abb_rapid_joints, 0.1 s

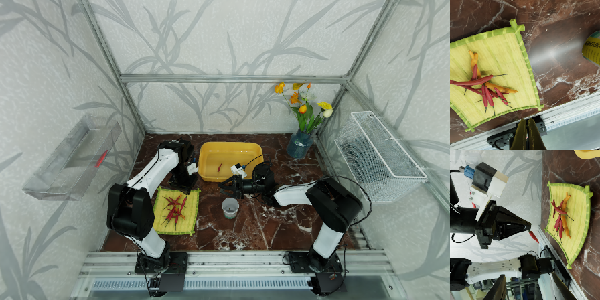R joints 39 103 44 47 -50 82, 250 66 167, 0 99 -14, -2 -14 -99, 43. L joints -14 94 79 -81 7 4, 243 215 149, -16 -10 -98, -31 -94 15, 2. Camera -128 59 868, 64 -1 -76, 0 -100 0
T_ROB_R: MoveAbsJ [39.2,103.1,43.6,46.8,-50.4,81.6], vmax, fine, tool0;
T_ROB_R: g_MoveTo 43.2;
T_ROB_L: MoveAbsJ [-13.8,93.5,78.6,-81.5,7.1,4.4], vmax, fine, tool0;
T_ROB_L: g_MoveTo 2.2;

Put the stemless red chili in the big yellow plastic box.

T_ROB_R: g_MoveTo 44.2;
T_ROB_L: MoveAbsJ [-15.5,93.6,80.6,-84.1,9.1,-5.8], vmax, fine, tool0;
T_ROB_L: g_MoveTo 0.0;
